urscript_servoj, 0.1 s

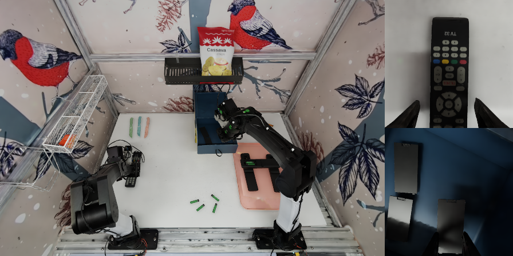R joints 30 110 109 -67 5 3, 397 -95 195, 35 12 -93, 42 -91 4, 30. L joints 17 85 38 -16 9 15, 309 374 31, 45 0 -89, 0 -100 0, 68. Camera -116 53 880, 64 1 -77, 0 -100 -1
servoj([0.5321, 1.9260, 1.9038, -1.1655, 0.0863, 0.0498]) # right
rq_move(174) # right
servoj([0.3022, 1.4863, 0.6684, -0.2859, 0.1530, 0.2622]) # left
rq_move(74) # left

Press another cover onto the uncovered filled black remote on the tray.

servoj([0.4510, 1.8283, 1.9227, -1.1983, -0.0334, -0.1820]) # right
rq_move(193) # right
servoj([0.2995, 1.4627, 0.6847, -0.3297, 0.1519, 0.2605]) # left
rq_move(72) # left
